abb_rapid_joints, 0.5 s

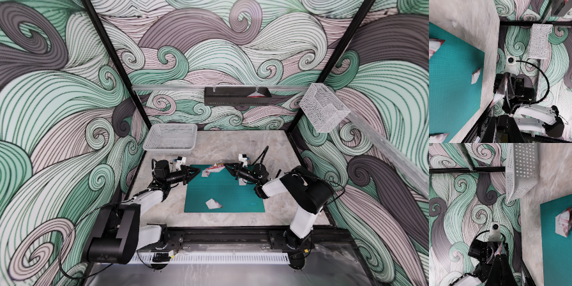R joints 31 109 32 75 -31 91, 328 -3 154, 47 88 -1, -2 0 -100, 1. L joints -2 77 23 30 63 -69, 285 144 165, 38 -91 -18, 8 -16 98, 12. Camera -58 59 800, 65 0 -76, 0 -100 0
T_ROB_R: MoveAbsJ [31.5,108.7,32.0,75.1,-30.7,90.8], vmax, fine, tool0;
T_ROB_R: g_MoveTo 0.7;
T_ROB_L: MoveAbsJ [-1.5,77.2,23.1,30.1,63.1,-69.1], vmax, fine, tool0;
T_ROB_L: g_MoveTo 12.4;

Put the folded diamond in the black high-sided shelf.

T_ROB_R: MoveAbsJ [23.4,96.6,31.9,63.0,-31.4,90.4], vmax, fine, tool0;
T_ROB_R: g_MoveTo 0.0;
T_ROB_L: MoveAbsJ [0.4,75.0,25.5,7.3,68.4,-50.7], vmax, fine, tool0;
T_ROB_L: g_MoveTo 12.0;
